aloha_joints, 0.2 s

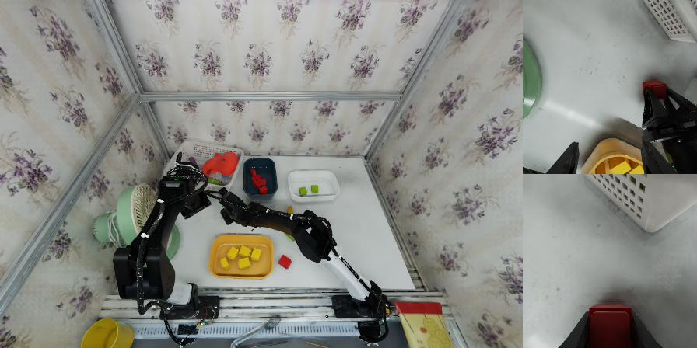R joints 55 145 115 -20 13 15, 380 200 30, 55 41 -73, 59 -80 0, 31. L joints -2 86 75 -65 1 -33, 309 294 165, 26 -1 -97, 52 -84 15, 52. Camera -123 64 889, 64 -1 -77, -1 -100 1
[-0.039, 1.494, 1.311, -1.132, 0.015, -0.584, 0.58, 0.954, 2.535, 2.012, -0.355, 0.231, 0.258, 0.34]

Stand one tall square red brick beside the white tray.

[-0.039, 1.494, 1.311, -1.132, 0.015, -0.584, 0.57, 0.947, 2.481, 2.009, -0.417, 0.243, 0.276, 0.00]
